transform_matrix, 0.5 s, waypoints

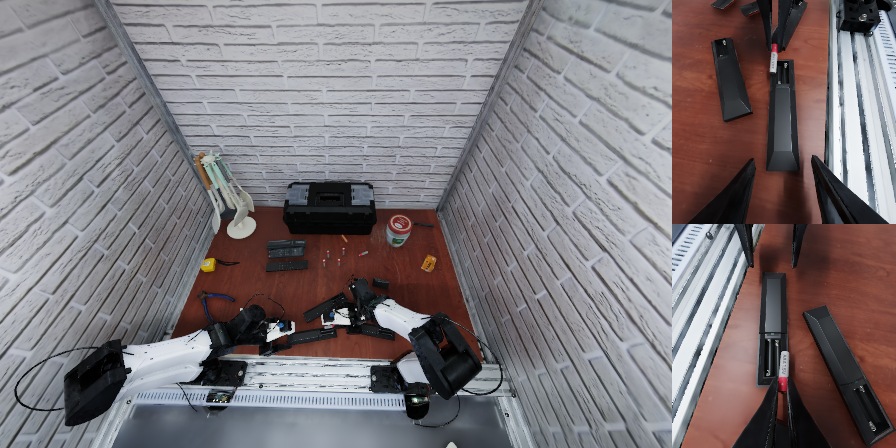R 154 -89 40, -8 66 -75, 98 19 6, 10. L 108 80 37, 15 -70 -70, -98 -20 -1, 59. Camera -112 -102 932, 63 2 -77, 3 -100 -1
right matrix: -0.175 0.981 -0.082 0.154 0.729 0.185 0.658 -0.089 0.661 0.056 -0.748 0.040; gripper: 0.010
left matrix: 0.139 -0.979 0.150 0.108 -0.686 -0.204 -0.698 0.080 0.714 -0.006 -0.700 0.037; gripper: 0.059

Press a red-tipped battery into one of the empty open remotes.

right matrix: -0.178 0.978 -0.105 0.149 0.705 0.201 0.681 -0.085 0.687 0.048 -0.725 0.047; gripper: 0.000
left matrix: 0.140 -0.979 0.149 0.108 -0.687 -0.204 -0.697 0.080 0.713 -0.005 -0.701 0.037; gripper: 0.060
